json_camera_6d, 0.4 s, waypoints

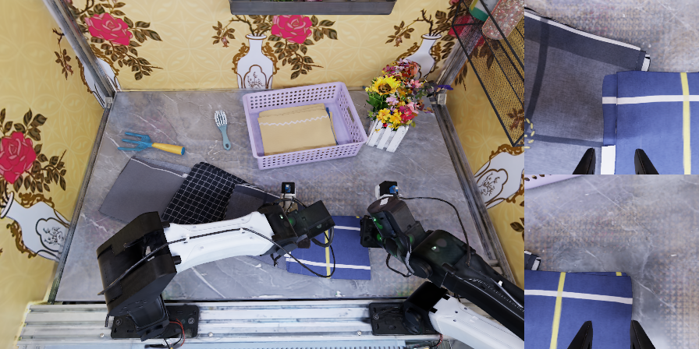R 266 120 786, -7 -12 99, 99 7 8, 31. L 70 140 804, 14 9 99, 99 0 -14, 32. Camera 839, -1 -51 -86
{"right": {"position": [0.266, 0.120, 0.786], "rotation": [0.074, -0.991, -0.112, 0.995, 0.066, 0.076], "gripper": 0.031}, "left": {"position": [0.070, 0.140, 0.804], "rotation": [0.016, -0.996, 0.092, 0.990, 0.002, -0.144], "gripper": 0.032}}

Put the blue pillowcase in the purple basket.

{"right": {"position": [0.277, 0.153, 0.798], "rotation": [0.091, -0.992, -0.088, 0.996, 0.088, 0.033], "gripper": 0.033}, "left": {"position": [0.065, 0.147, 0.806], "rotation": [0.009, -0.996, 0.090, 0.993, -0.002, -0.121], "gripper": 0.033}}
